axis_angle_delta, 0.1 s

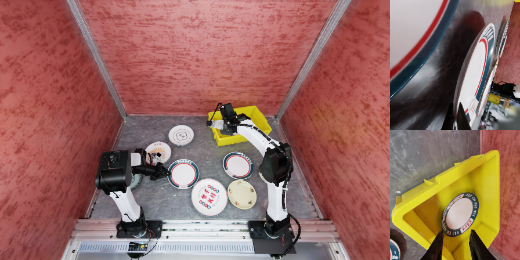R 506 -126 158, 59 -1 -81, 80 -12 58, 30. L 268 200 21, 6 -82 -57, 6 -56 82, 5. Camera -121 59 889, 64 -1 -77, 0 -100 1

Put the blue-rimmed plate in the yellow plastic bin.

right position: -3.6 3.3 1.5; rotation: -0.01 -0.59 0.81 10.0; gripper: 3.6
left position: 0.4 0.2 0.9; rotation: 0.98 0.18 0.00 0.5; gripper: 0.0
